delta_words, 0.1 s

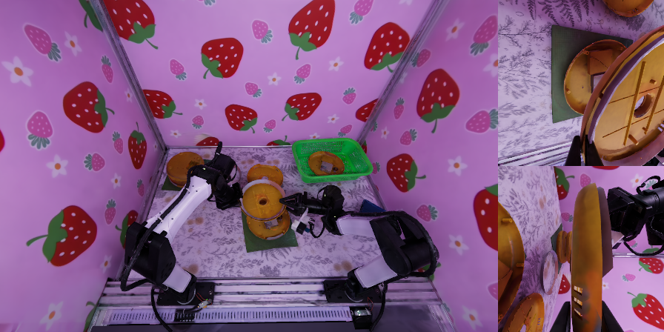R 134 707 402, -98 8 18, -7 -100 3, 24. L -40 698 391, 42 90 9, 88 -43 22, 4. Camera 874, 0 77 64, 100 0 0

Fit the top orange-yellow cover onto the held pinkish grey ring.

R close 1 L right 2 near 6 ccw 4 close 4
